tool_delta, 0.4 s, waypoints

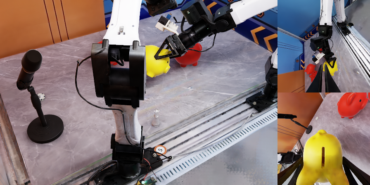R 76 567 837, -82 55 -15, 25 58 78, 94. L 93 337 752, 60 60 53, 21 52 -83, 7. Camera 712, 0 66 75, 100 0 0

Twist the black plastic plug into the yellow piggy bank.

R511531515468477471459 L500500500500500500502
